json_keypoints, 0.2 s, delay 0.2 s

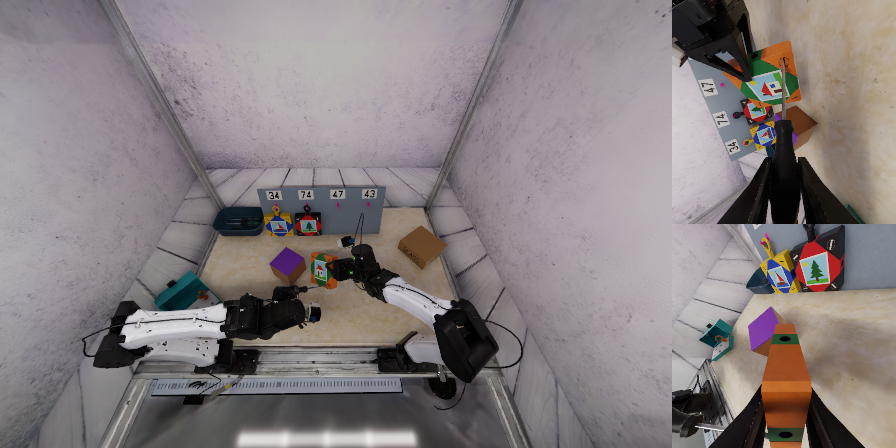R 286 -50 169, 50 70 -50, 46 -71 -53, 30. L 166 74 203, 77 -21 -61, -57 21 -79, 25. Camera -142 -67 893, 66 0 -75, 0 -100 0
{"right": {"points": [226.0, -134.6, 229.0, 274.5, -32.4, 181.7, 297.6, -67.8, 155.3]}, "left": {"points": [73.9, 98.4, 276.0, 153.4, 78.3, 185.6, 178.9, 68.7, 221.1]}}

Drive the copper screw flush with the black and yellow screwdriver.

{"right": {"points": [229.2, -138.9, 226.8, 289.4, -51.7, 169.6, 298.2, -66.6, 159.6]}, "left": {"points": [71.0, 105.6, 285.6, 157.3, 83.8, 204.5, 168.8, 79.9, 220.3]}}
